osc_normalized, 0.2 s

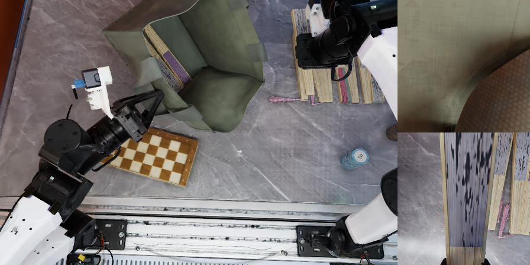R 387 -203 179, 30 9 -95, 12 -99 -6, 23. L 254 118 252, 71 -71 -3, -43 -46 77, 18. Camera -2 22 817, 31 2 -95, 3 -100 -1

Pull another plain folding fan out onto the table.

[0.057, 0.006, -0.114, -0.019, 0.048, -0.029, 1.00, 0.000, 0.000, 0.000, 0.000, 0.000, 0.000, 1.00]
